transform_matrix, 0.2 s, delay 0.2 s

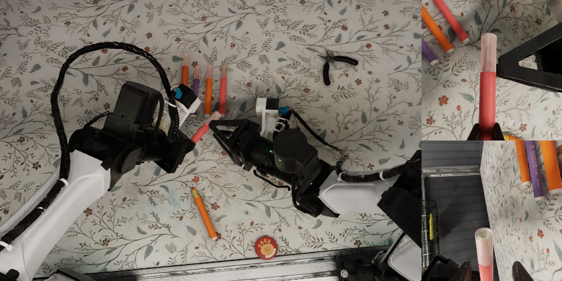R 298 15 109, 60 76 -26, -18 -19 -97, 36. L 273 78 117, 19 -56 -81, -69 -66 30, 14. Camera 50 46 849, 30 -2 -96, -9 -100 -1
right matrix: 0.783 -0.181 0.596 0.298 -0.622 -0.190 0.760 0.015 -0.024 -0.965 -0.261 0.109; gripper: 0.036
left matrix: 0.701 -0.687 0.190 0.273 -0.498 -0.663 -0.560 0.078 0.510 0.298 -0.807 0.117; gripper: 0.014

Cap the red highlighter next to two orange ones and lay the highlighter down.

right matrix: 0.799 -0.263 0.541 0.282 -0.599 -0.430 0.676 -0.018 0.055 -0.864 -0.501 0.108
left matrix: 0.800 -0.490 0.347 0.327 -0.351 -0.850 -0.392 0.097 0.487 0.191 -0.852 0.089; gripper: 0.000
